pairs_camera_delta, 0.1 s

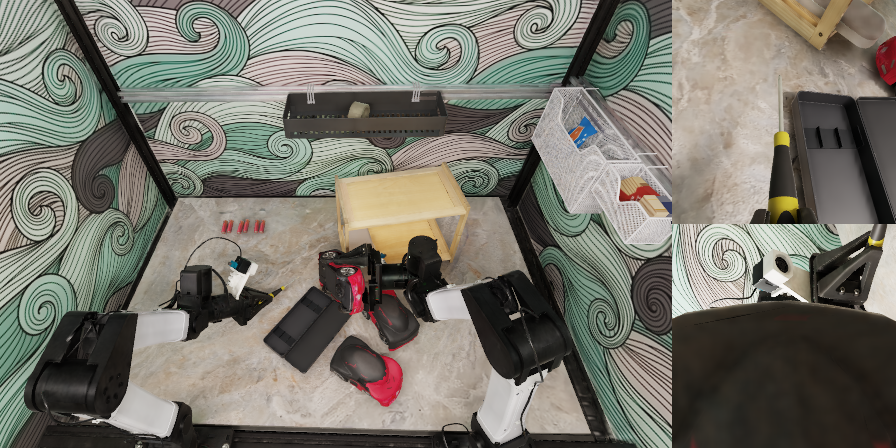R 10 119 781, -100 4 5, 5 93 37, 84. L -176 185 892, 74 -3 68, 66 25 -71, 15. Camera 859, -4 -66 -75

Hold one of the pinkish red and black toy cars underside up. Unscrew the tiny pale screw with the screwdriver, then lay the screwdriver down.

R: rotation rx=-0.1 ry=+0.0 rz=+0.0 grip=-14 | L: position x=-2 y=-2 z=+37 rotation rx=+12.8 ry=-7.8 rz=+8.9 grip=-15
